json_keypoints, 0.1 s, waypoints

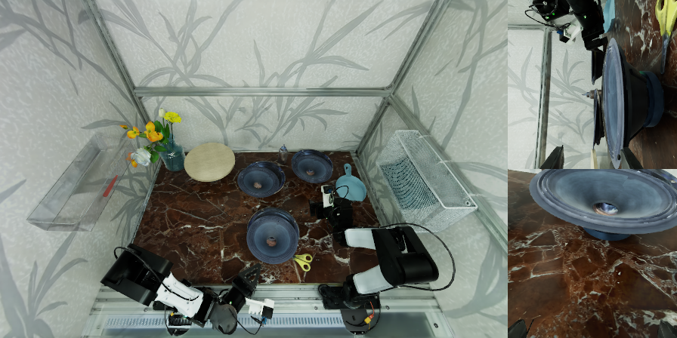R 374 -259 71, 88 12 -46, 17 -98 6, 97. L 64 35 131, 77 -63 -9, -9 4 -100, 43. Camera -116 47 890, 64 0 -77, 0 -100 0
{"right": {"points": [268.1, -274.0, 126.3, 363.8, -201.7, 68.0, 383.6, -316.4, 74.8]}, "left": {"points": [-28.0, 110.8, 142.5, 61.6, 36.3, 99.9, 67.1, 33.7, 162.2]}}

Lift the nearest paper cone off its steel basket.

{"left": {"points": [-23.9, 104.1, 137.7, 63.4, 26.3, 96.6, 69.6, 25.4, 158.3]}}
